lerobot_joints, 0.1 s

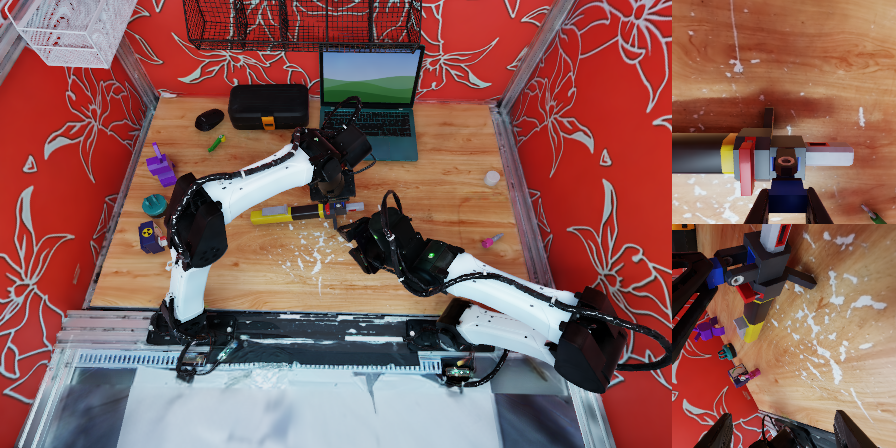R joints 52 57 31 -12 -1 97, 185 -59 125, 45 62 -64, -49 -42 -76, 62. L joints -49 117 105 -62 -6 -53, 309 -30 120, 26 -13 -96, 7 -99 15, 25. Camera -154 -33 869, 46 0 -89, 2 -100 1
{"right_j1.pos": 52.3, "right_j2.pos": 57.2, "right_j3.pos": 30.7, "right_j4.pos": -12.2, "right_j5.pos": -1.2, "right_j6.pos": 97.2, "right_grip.pos": 65, "left_j1.pos": -48.8, "left_j2.pos": 117.0, "left_j3.pos": 104.6, "left_j4.pos": -61.8, "left_j5.pos": -6.3, "left_j6.pos": -53.2, "left_grip.pos": 26}

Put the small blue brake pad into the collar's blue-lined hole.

{"right_j1.pos": 52.3, "right_j2.pos": 57.2, "right_j3.pos": 30.7, "right_j4.pos": -12.2, "right_j5.pos": -1.2, "right_j6.pos": 97.2, "right_grip.pos": 65, "left_j1.pos": -48.8, "left_j2.pos": 117.7, "left_j3.pos": 103.8, "left_j4.pos": -60.7, "left_j5.pos": -6.3, "left_j6.pos": -53.3, "left_grip.pos": 21}
